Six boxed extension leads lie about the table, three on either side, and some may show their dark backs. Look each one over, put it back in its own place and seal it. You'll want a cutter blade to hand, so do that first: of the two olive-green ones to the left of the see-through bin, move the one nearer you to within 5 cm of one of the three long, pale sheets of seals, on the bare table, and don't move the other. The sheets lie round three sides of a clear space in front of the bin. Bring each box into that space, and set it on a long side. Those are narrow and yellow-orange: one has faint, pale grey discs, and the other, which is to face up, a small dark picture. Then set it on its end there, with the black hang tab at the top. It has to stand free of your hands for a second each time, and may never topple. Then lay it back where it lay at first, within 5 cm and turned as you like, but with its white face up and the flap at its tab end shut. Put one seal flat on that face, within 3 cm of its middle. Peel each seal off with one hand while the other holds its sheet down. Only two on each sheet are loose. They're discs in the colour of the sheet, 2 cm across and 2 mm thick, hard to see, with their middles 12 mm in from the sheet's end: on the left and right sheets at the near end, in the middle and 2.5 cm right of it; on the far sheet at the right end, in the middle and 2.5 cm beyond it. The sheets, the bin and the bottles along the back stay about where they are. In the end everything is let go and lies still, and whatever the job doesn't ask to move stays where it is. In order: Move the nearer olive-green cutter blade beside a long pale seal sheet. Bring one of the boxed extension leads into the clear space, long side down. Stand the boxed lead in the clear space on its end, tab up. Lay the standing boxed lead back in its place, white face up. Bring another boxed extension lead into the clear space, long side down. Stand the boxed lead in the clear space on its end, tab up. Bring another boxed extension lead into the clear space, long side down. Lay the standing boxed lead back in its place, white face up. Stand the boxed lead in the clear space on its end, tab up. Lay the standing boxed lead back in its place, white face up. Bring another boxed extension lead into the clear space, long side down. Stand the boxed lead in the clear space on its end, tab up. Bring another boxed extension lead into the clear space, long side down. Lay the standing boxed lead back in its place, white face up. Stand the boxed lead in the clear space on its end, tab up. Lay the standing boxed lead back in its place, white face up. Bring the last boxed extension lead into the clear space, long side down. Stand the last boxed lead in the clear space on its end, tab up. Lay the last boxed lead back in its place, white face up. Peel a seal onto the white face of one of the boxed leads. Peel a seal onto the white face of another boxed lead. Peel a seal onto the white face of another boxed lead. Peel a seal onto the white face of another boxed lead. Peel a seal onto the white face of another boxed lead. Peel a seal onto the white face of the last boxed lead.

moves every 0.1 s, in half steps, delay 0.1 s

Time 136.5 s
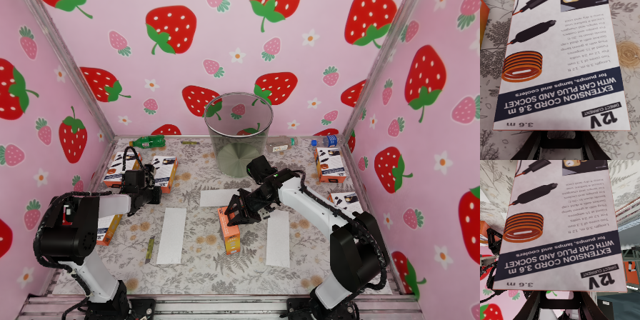C551 R488681336426565481525500403038 L412718385506577563600500491039

R515466504514496495488 L500490500502500501489
R528454506523492490488 L498480499504500501489
R553446522545484476490 L506458499513504510490
R575446534561476466490 L514434498521508518490
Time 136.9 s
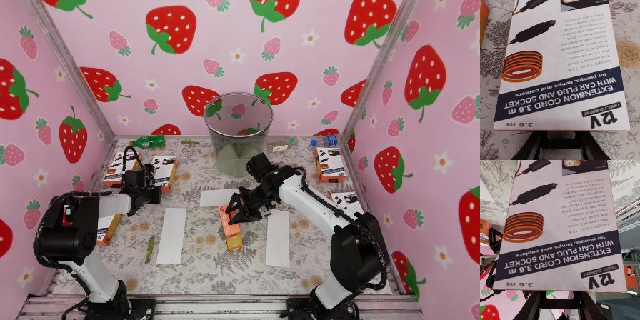C551 R489678337429568483527504404038 L412718385506577563600500491038

R590448553576470459490 L538408493535518536490
R598450569584468458490 L552392487546524552490
R600470580585464454490 L574398478550532563490
R600484587586462452490 L583404472552534567490
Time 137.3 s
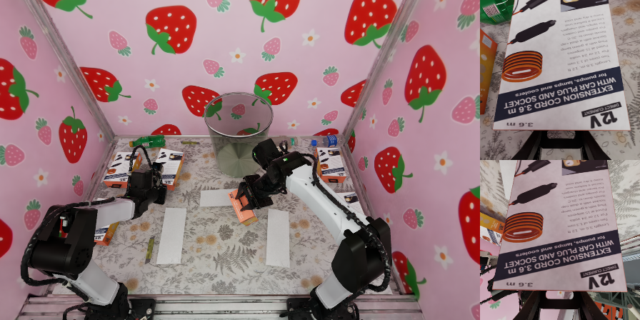C551 R499672346443582500541529414038 L420708383502568573597517481038

R600502597582460447490 L585420464551534568490
R600510607582458444490 L582430457551534568490
R602520617582456441490 L574440448550532567490
R603532622578456439490 L570444440550530567490
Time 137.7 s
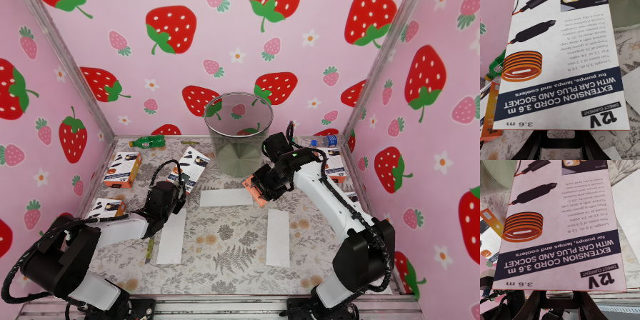C551 R513675359462590521564543436038 L438702376503553585578551465038

R602532627577456438490 L564440431551530566490
R600528637578456436490 L561434426552528564490
R597528640578456433490 L557434420550528563490
R596532645576456432490 L555438416550528560490
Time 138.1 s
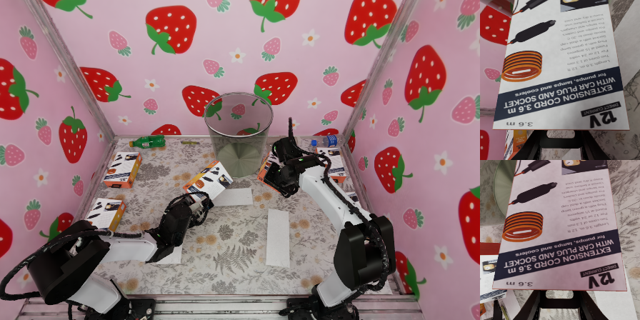C551 R528685373480589542586536464038 L454700363509539592545580461038

R597546630566460435490 L552452417545528556490
R597554620557464438490 L551468418539528554490
R589556594541472448490 L543486430530524547490
R578552576530478457490 L534504438522520541490
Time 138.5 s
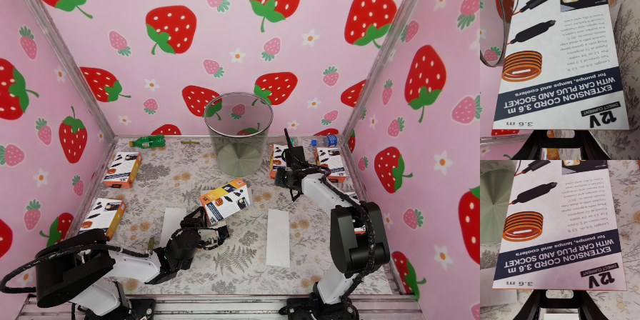C551 R543700386494583556598515488038 L467695348522525594511595472038

R556528555523486470490 L514508458514512528490
R540512540520492480490 L502508474508506519490
R524490531518496489490 L491502488506500509490
R517482528516498492490 L486500495505496504490
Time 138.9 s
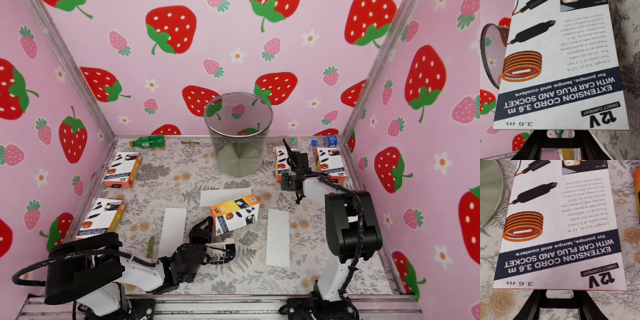C551 R550710391500581558600502496038 L472697341528523593494597478038

R515478524515500494490 L485500496
R513480522514502495490 L486500499
R514480521512502497490 L486498499
R514482521512504497490 L487500498
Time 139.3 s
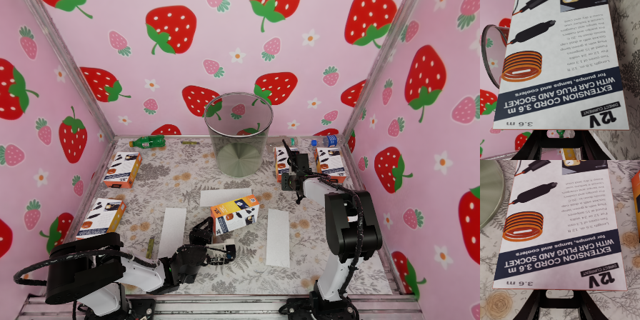C551 R550710391501580560600501498038 L472697341527523594493597479038

R511484518511504498490 L488500499
R508488513508502499490 L493498500
R502492507 L496498499
R502496501
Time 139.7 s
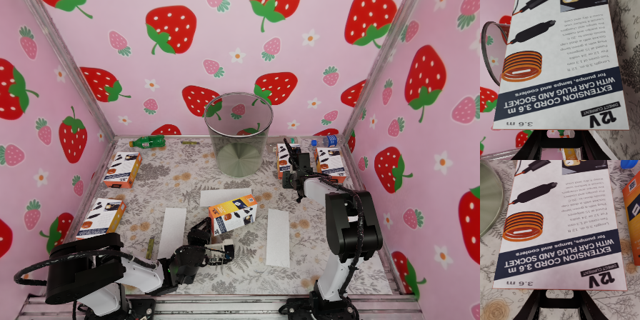C551 R552708394502577563600500496038 L471697341526522594493598479038

hold
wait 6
R500508497497500500490 L503504500
R500516497493500500490 L504510501502500497490
R498536496484500501490 L504524501502500494490
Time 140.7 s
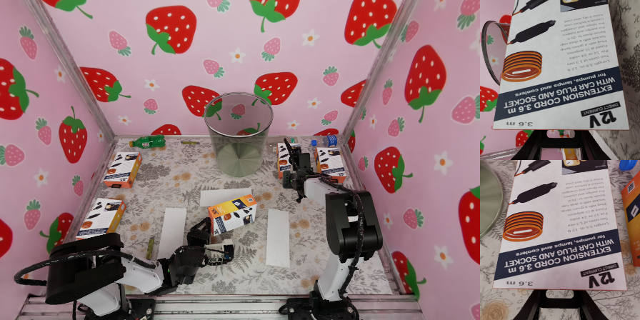C551 R552708394502577564600500496038 L470697341526521594493598480038

R499554494479500502490 L506538502502500494490
R499560494476500502490 L503542502502500494490
R498552496478500503490 L505534504504500491490
R495534504483500502525 L503528502503500492490
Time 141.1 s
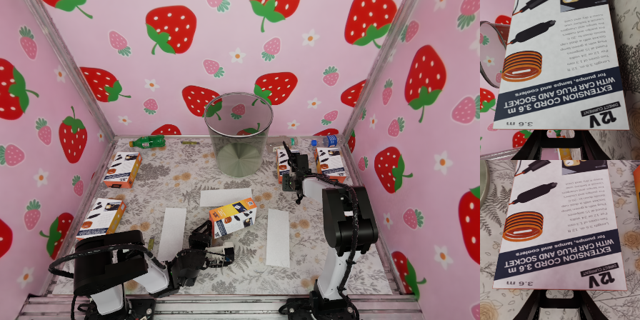C551 R553715393503582558600499496038 L471704341526521594493598480038

R494534501483500502525 L503528502502500494490
R495532494483498502518 L500534500499500502521
R496524492488498503500 L497540498497502508521
R496514489488500503500 L497532498496502509515
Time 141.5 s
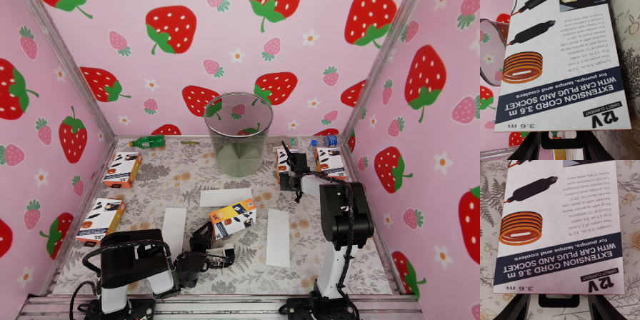C551 R553718394503584554600499496061 L471708341526519595496598481050

R496510485488500503500 L498520499498500506500
R494496478486500502500 L492512497
R494482471488498503500 L488510493496498505500
R493456470495498504500 L473526480492498517500
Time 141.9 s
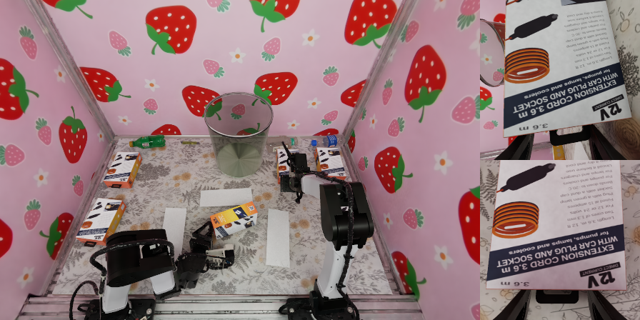C551 R553719392504586551600498496061 L470709341526520595495598481058

R490428473505498504500 L460538467488498526500
R493416452512500504500 L453534460480500533500
R495424424509500504500 L447528458475500536500
R497448418505500504500 L478484469474506508538
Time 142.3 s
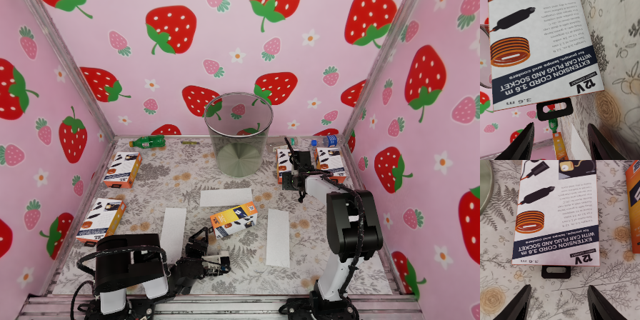C551 R553708388503583556600499496061 L466710336525526593487596477058

R496460435505500504500 L506458475474510481537
R496484459 L519476482464518465520
R494502475 L528504483453524460500
R494508485493500502500 L527524488442528454500
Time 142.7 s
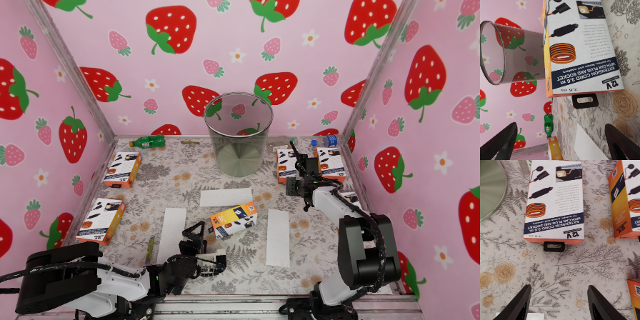C551 R554701380503580560600500496061 L467699333535529589502595469095

R494508488493500502500 L523524490437530448500
R494508488493500502500 L520516487434530438500
R494508488493500502500 L520512483434532435500
R493506490493500502500 L523514480431534436500
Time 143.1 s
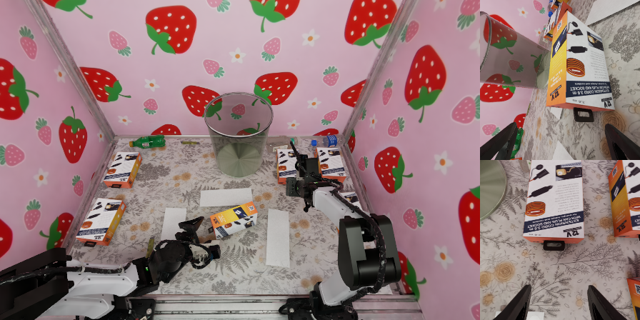C551 R554701379503580560600500496061 L469698335552536578525581446095

R493504492 L524514478430536437500
R494502495 L521514478428536439500
R493498500 L518508479428536439500
R495496504 L515508484432534444500
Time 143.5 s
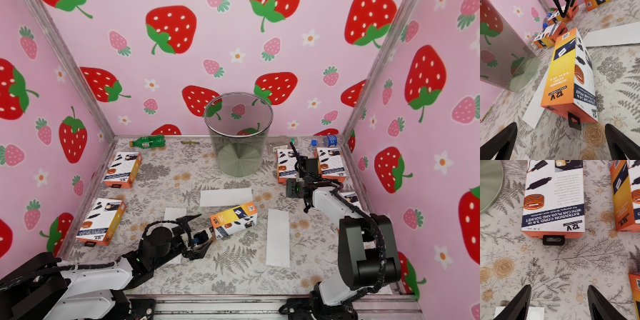C551 R554702378503582557600500495061 L468699337569538562540550424095

R496496505 L511508486434530448500
R499496504 L509508492445524456500
R499496504 L507504498455518464500
R499496504 L507498500469514474500
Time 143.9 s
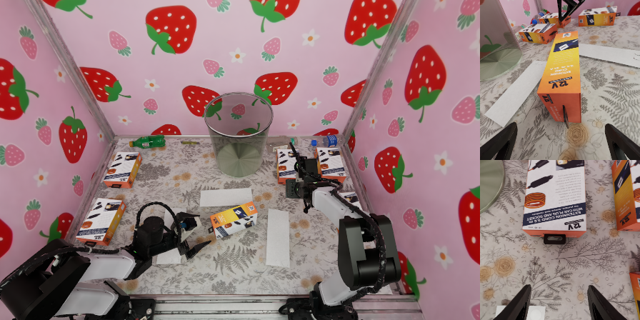C551 R554702378503582557600500495061 L466704338580538546544515411095

R499496504 L508492506482510481500
R499496504 L511486506491510488500
R499496504 L509490504494508491500
R499496504 L509492502496508495500
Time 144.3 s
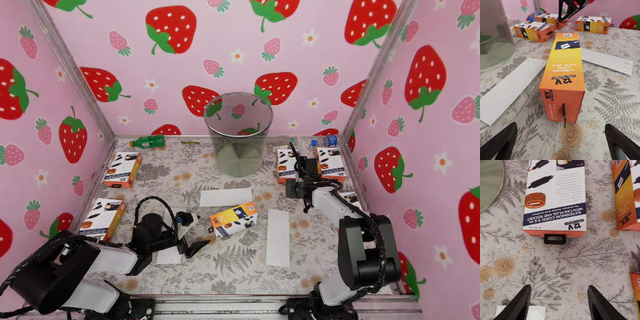C551 R554702378503582557600500495061 L466704338584536541543503410095

R499496504 L506494502496506495500
L506496502497506498500
L506496502497506498500
L504498501
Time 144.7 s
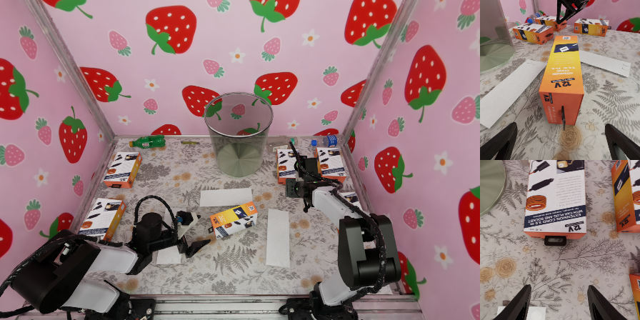C551 R553702378502582558600500495061 L467703338585535540542502409095

hold
L500506497
L500506497
L498504499
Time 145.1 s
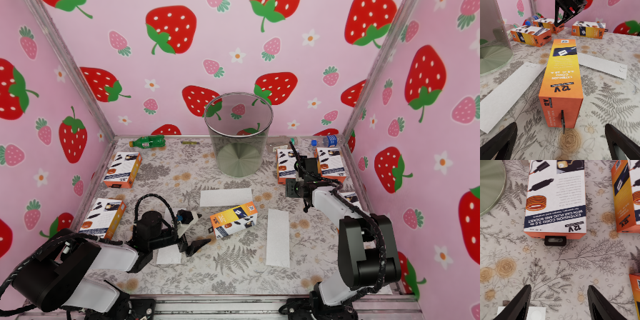C551 R553702378502582558600500495061 L467703338586534538540501408095

L498504499
hold
hold
hold
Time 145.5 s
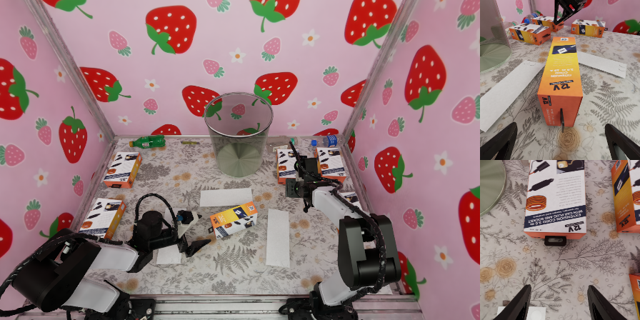C551 R553702378502582558600500495061 L467704338586535537540500408095

L508498509501498498500
L518498513
L542480527514502485500
L564456535526504472500
L566476535523504470500
L560494533518504473500
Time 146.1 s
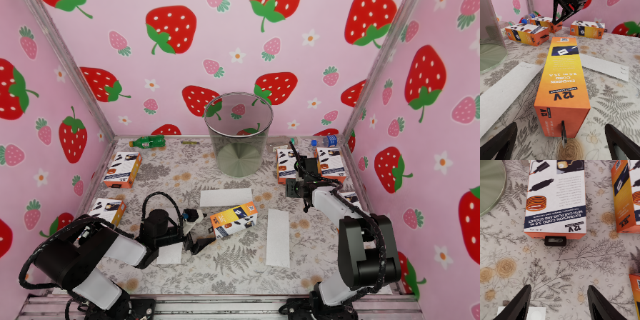C551 R553702378502582558600500495061 L473706341588532535538499407095

L550494527513500480500
L544488521511500486500
L538474513514500488500
L527478510512500491500
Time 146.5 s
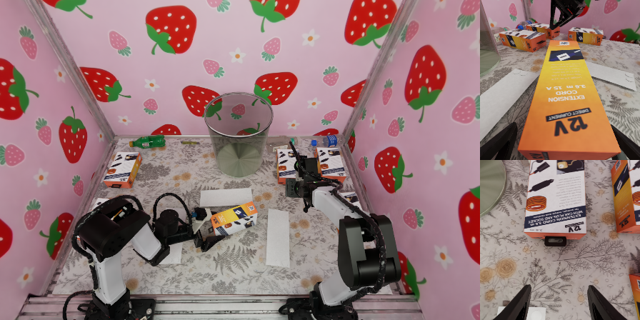C551 R553702378502582558600500495061 L480709344591525534535498406095

L516488505506498495460
L509492502505498496460
L507492500505498496461
L504494501504498498482
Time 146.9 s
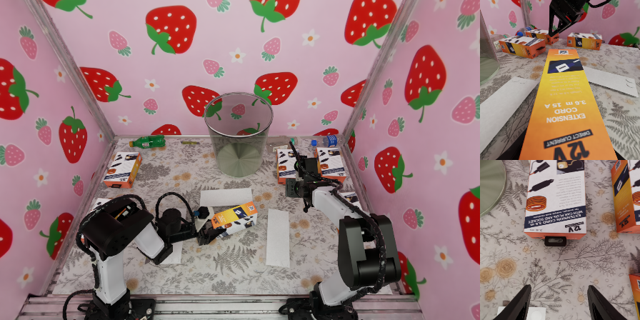C551 R553702378502582558600500495061 L482708345591523533535499406053

L504494501504498498489
L504494501504498498489
L504494501504498498489
L503486500
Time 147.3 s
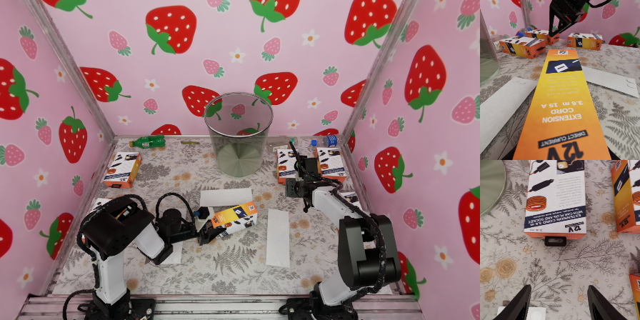C551 R553702378502582558600500495061 L482708345591523534535500406050

L500478500500498500490
L498476499495498506490
L495474496488498513490
L493486490479498524490
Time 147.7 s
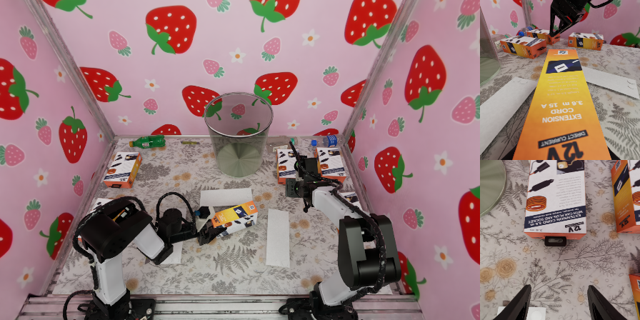C551 R553702378502582558600500495061 L483706345591524535536499407050

L488506483471498536490
L484506481470498543490
L480500477471498546490
L476488475475498546490
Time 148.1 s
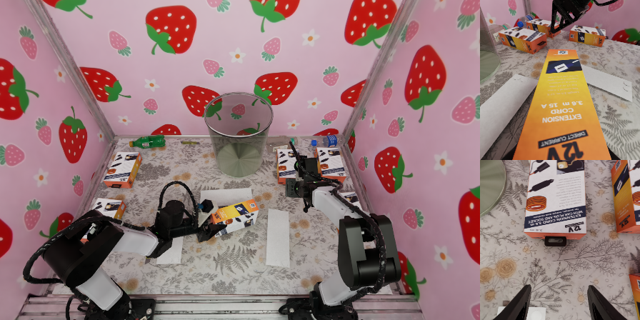C551 R553702378502582558600500495061 L483701345587537533538495408050

L473482472477498548490
L468484466476498552490
L462486464475498556490
L456484459473498562490
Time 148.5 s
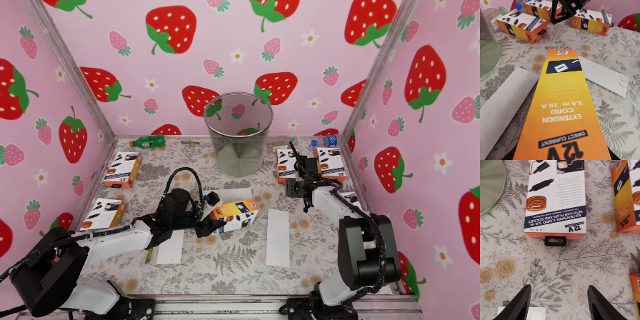C551 R553702378502582558600500495061 L482694344578554531540495409050

L450484457472500564490
L440480453470500570490
L434480448468500573490
L429484444466500579490
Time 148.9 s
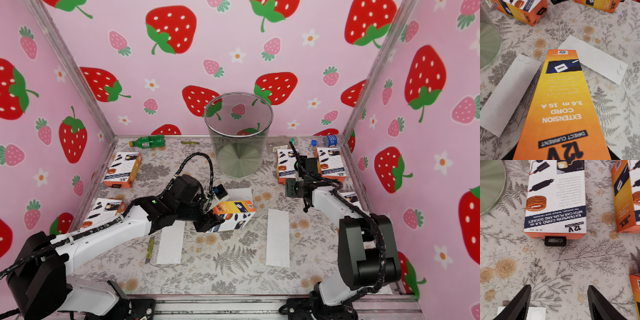C551 R553702378502582558600500495061 L481685342562574526542497409050

L423492440462500584490
L420498440461498588490
L420496443461498588490
L433508450464498585490
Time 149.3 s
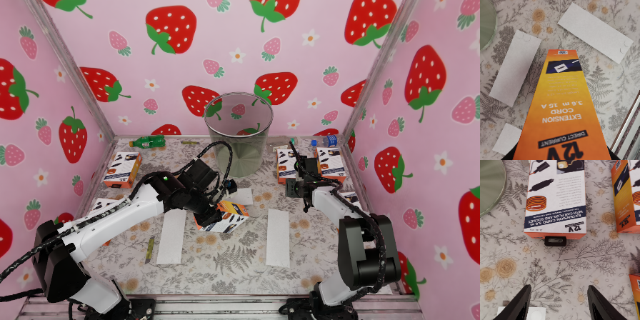C551 R553702378502582558600500495061 L479678340535592517542501409050

L442518457466498579490
L450532463468498569490
L458536469473498560490
L459528472478498546490
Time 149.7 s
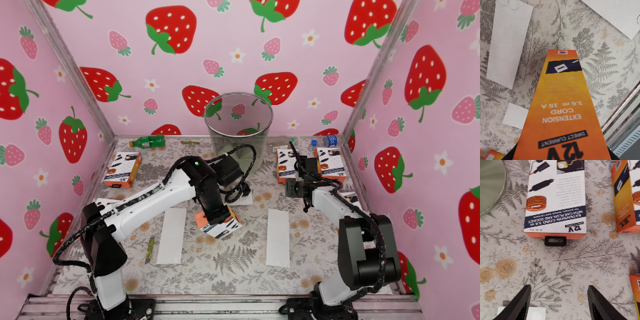C551 R553702378502582558600500495061 L480681339507600506541502409050

L462516474482500534490
L459504474486500525490
L459494474488498519490
L461494476490498517490
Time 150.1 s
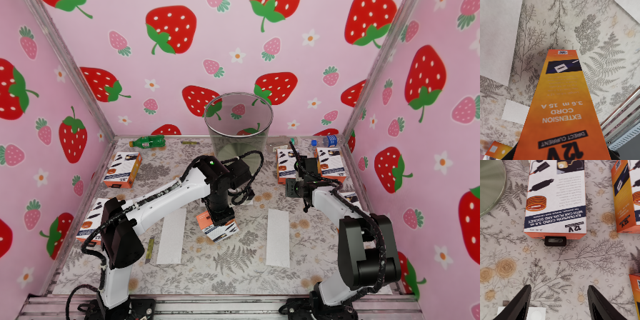C551 R553702378502582558600500495061 L481685339498600502540503409050

L462494474490498517490
L464494475490500517490
L464494475490500517490
L467496478491500516490
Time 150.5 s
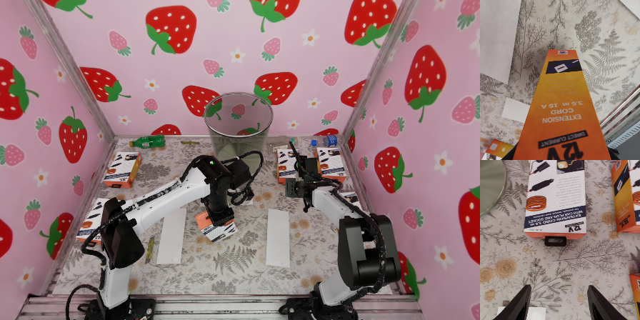C551 R553702378502582558600500495061 L480684338496600501541503409050

L472498481490500513490
L478500483493500510490
L486500489495500506490
L492500494
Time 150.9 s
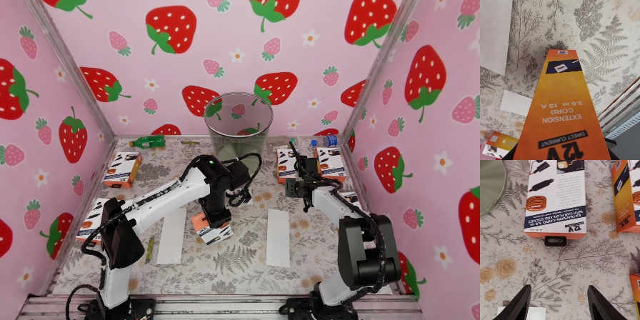C551 R553702378502582558600500495061 L477684336491600498541502409050

L495500496
hold
hold
hold
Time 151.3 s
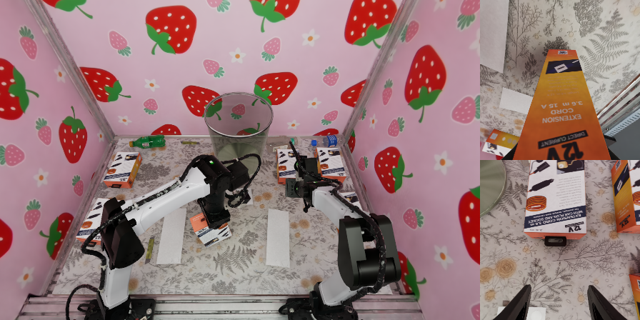C551 R553702378502582558600500495061 L476684336490599497541502409050

L502508501499500502490
L502516501496500505490
L502530501494500508490
L502542501490500513490
L502546501490500513490
L500544500490500513490
L500530500493500510540
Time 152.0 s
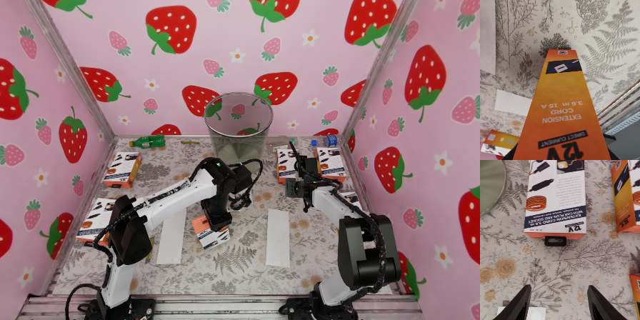C551 R553702378502582558600500495061 L476690336484598493541500409050

L498520499494500508540
L502512501498500503533
L506506505498500499508
L517492510505500486500
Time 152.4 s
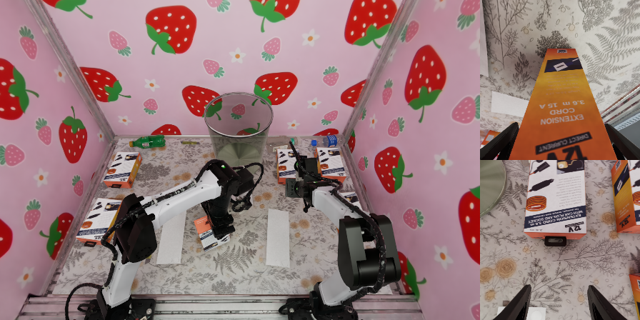C551 R553702378502582558600500495061 L476693336481598490541499409093

L528482513509502474500
L520454510515502464500
L505426504520504457500
L482406494521516468493
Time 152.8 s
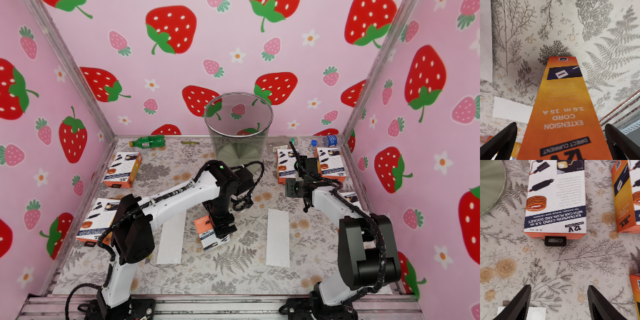C551 R553702378502582558600500495061 L478692337488599494540500408095

L466402492523526480493
L465418496524544501500
L465434496527556518500
L476448502530568530500
